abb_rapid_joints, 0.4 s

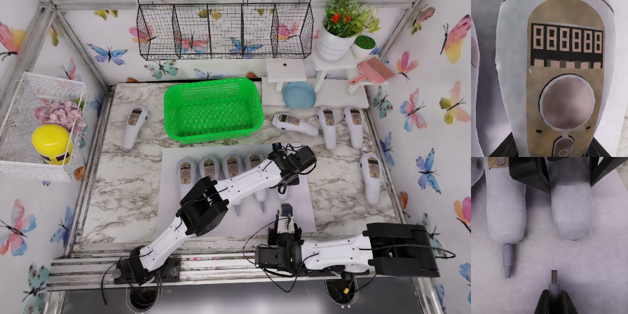R joints 86 84 26 -26 54 84, 144 -130 30, 80 0 -60, -1 -100 -2, 9. L joints -60 140 124 -58 -8 -65, 285 -152 45, 25 -17 -95, 6 -98 19, 53. Camera -39 40 894, 44 -3 -90, -3 -100 2
T_ROB_R: MoveAbsJ [86.3,84.0,25.8,-26.5,53.7,84.4], vmax, fine, tool0;
T_ROB_R: g_MoveTo 9.0;
T_ROB_L: MoveAbsJ [-60.1,140.5,124.3,-58.0,-7.6,-64.9], vmax, fine, tool0;
T_ROB_L: g_MoveTo 52.5;

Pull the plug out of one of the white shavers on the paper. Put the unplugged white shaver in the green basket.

T_ROB_R: MoveAbsJ [86.9,91.7,34.6,-39.6,46.5,98.1], vmax, fine, tool0;
T_ROB_R: g_MoveTo 0.0;
T_ROB_L: MoveAbsJ [-60.6,137.0,132.9,-62.4,-9.4,-65.3], vmax, fine, tool0;
T_ROB_L: g_MoveTo 12.4;
